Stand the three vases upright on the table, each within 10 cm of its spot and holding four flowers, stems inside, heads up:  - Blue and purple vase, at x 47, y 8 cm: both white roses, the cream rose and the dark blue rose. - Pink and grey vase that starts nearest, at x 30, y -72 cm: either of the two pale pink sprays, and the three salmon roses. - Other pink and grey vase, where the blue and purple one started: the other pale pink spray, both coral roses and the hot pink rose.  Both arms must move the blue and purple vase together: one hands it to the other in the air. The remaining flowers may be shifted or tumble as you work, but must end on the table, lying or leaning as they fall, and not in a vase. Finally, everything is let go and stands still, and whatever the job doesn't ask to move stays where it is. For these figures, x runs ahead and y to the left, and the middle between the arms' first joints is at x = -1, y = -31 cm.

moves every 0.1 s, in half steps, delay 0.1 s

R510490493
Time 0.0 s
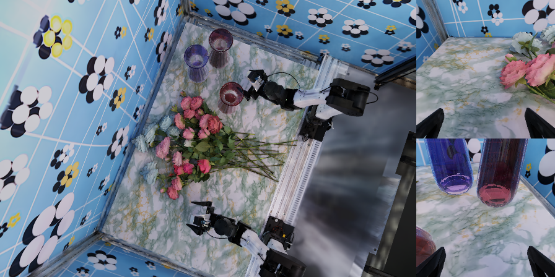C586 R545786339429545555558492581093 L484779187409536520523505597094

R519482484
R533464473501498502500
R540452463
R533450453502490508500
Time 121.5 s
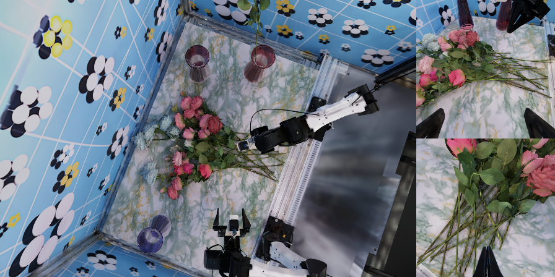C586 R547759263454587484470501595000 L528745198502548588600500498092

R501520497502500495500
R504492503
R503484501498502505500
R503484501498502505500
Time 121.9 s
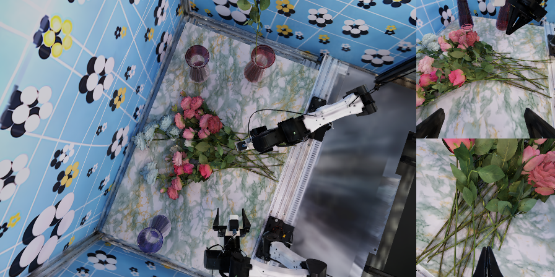C586 R546763262457589486470501595000 L528745198502548588600500498092

R503484501498502505500
R501486502
R501490502
hold
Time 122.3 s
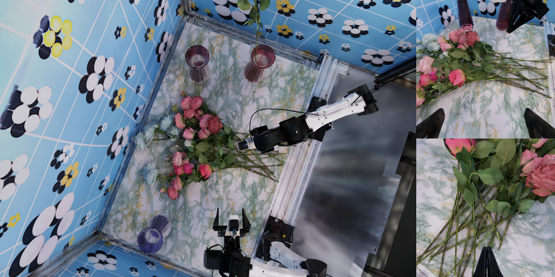C586 R547761263455588485470501595000 L528745198502548588600500498092

hold
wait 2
R508508494503500492514
R515514490506498484508
R527524482511498472512
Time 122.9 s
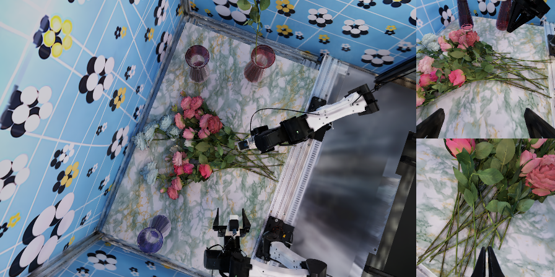C586 R547761263455588485470501595002 L528745198502548588600500498092

R532528475516498464500
R534534474516498459513
R536536483517500461509
R530530494512502470505
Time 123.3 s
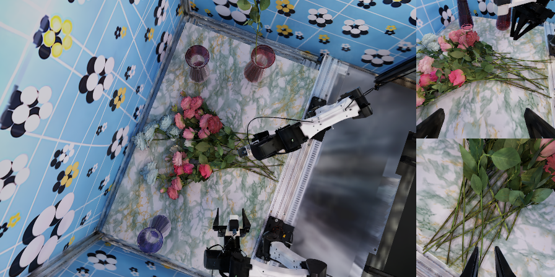C586 R551764258468594488468501595017 L528745198502548588600500498092

R521528498509502478500
R513526498506500486500
R505526496504500489500
R504526494503498492500
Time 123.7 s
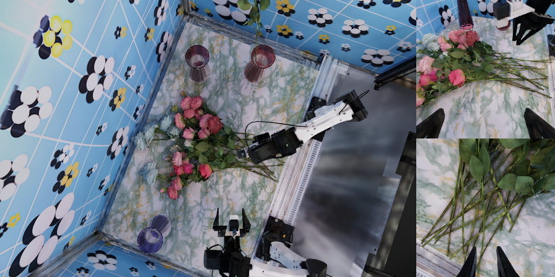C586 R555768258479598493469500595022 L528745198502548588600500498092

R502522495503498492500
R502526495504498494500
R500530496504500494500
R500534496502500495500
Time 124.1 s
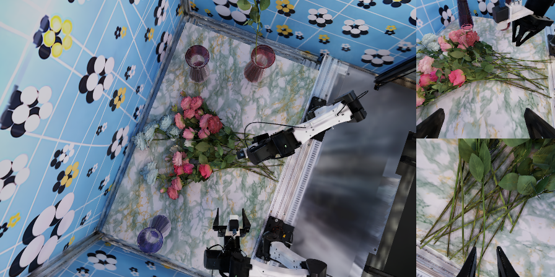C586 R554769257480598494469500595022 L528745198502548588600500498092

R498532496502500495500
R498526496502498495500
R498520496
R501518497502498495500
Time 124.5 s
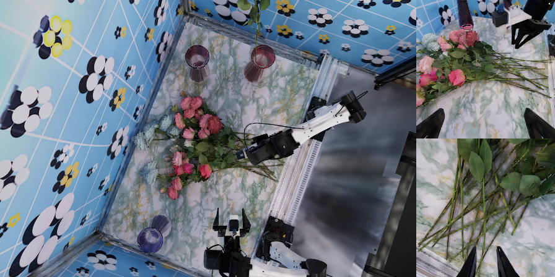C586 R554771257480598494469500595022 L528745198502548588600500498092

R502518499502498495500
R502518499504498494500
R503516501502498495500
R503510501
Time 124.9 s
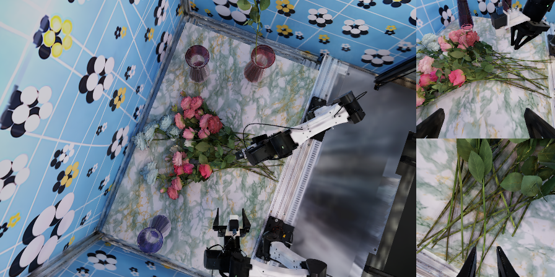C586 R554773257481598494469500595022 L528745198502548588600500498092

hold
hold
hold
R499512498500500500494
R499524498500500500494
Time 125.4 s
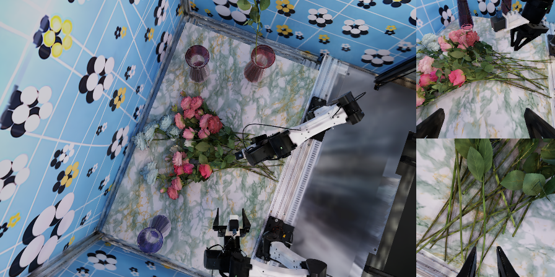C586 R554774257482598495469499595021 L528745198502548588600500498092

R498542496
R496552495501502497500
R492554493
R487552491
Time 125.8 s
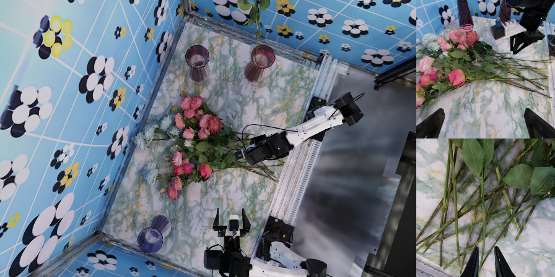C586 R555780257485599496468499595017 L528745198502548588600500498092

R487544491
R484538490
R487524491
R488522493
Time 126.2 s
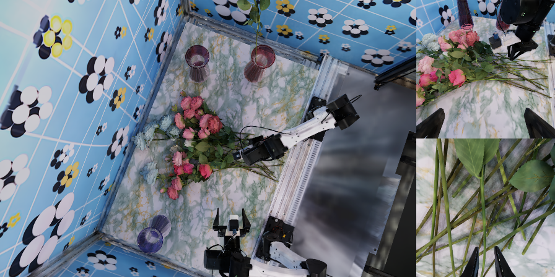C586 R554787257485599496468499595017 L528745198502548588600500498092

R490520494
R493518495
R494518496
R494518496
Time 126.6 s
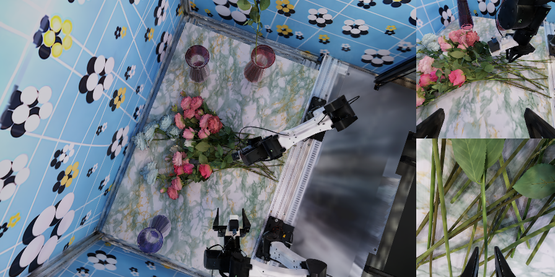C586 R553791256484599496468499595017 L528745198502548588600500498092

R495520498
R495520498
R495520498
R496514497
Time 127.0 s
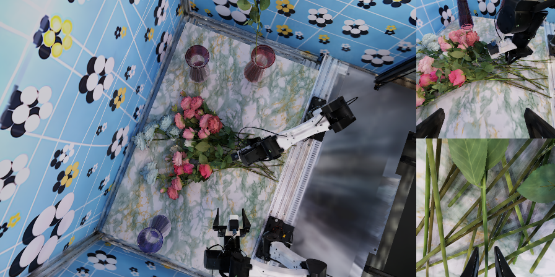C586 R553793256484599496468499595017 L528745198502548588600500498092

R497508499
R499504498
hold
hold
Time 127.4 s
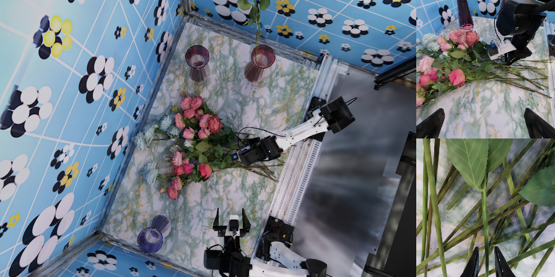C586 R552794256484599496468499595017 L528745198502548588600500498092

hold
R501502502500502500483
R501502502500500500483
R501502502500500500495
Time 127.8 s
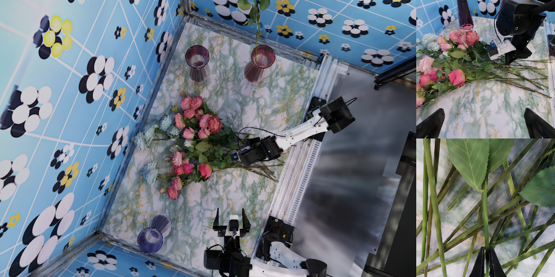C586 R552794256483599495468499595004 L528745198502548588600500498092

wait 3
R500490500
R500478500499500503497
R500460500498500505497
R498440501496500511497
R498414505494500516497
R493394508492500524497
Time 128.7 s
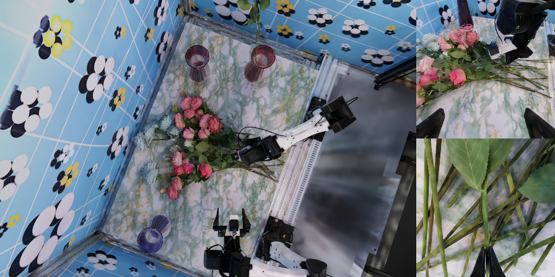C586 R553793256483598495468499595003 L528745198502548588600500498092

R490378512491500531497
R487374515490500534497
R487370520492500537497
R485370525492500539497
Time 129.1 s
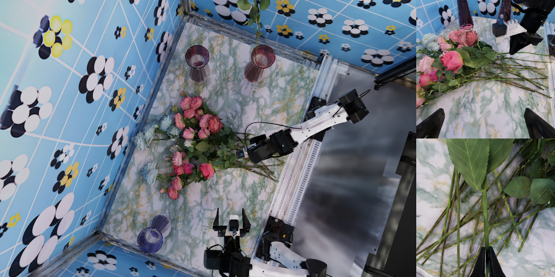C586 R553778257471595489468501595003 L528745198502548588600500498092

R484366532491500542497
R483360535491500545497
R483356539490500547497
R483352539490500549497
